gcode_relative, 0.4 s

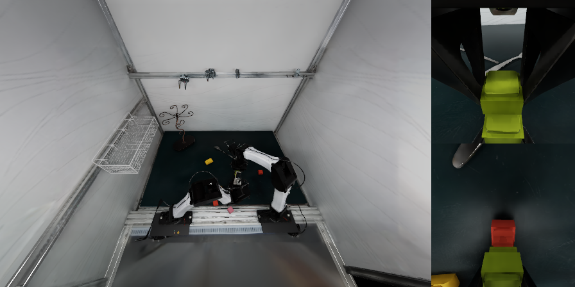R 283 -105 80, -2 0 -100, -16 -99 0, 31. L 252 -101 44, 95 -17 -26, -17 -99 0, 31. Camera -133 65 886, 64 -1 -77, -2 -100 0

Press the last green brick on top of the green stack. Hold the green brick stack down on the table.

T1 G91 G1 X1.8 Y1.1 Z-0.5 A0.8 B-1.1 C0.0 S0.0
T2 G91 G1 X0.0 Y0.0 Z0.0 A0.0 B0.0 C0.0 S0.0
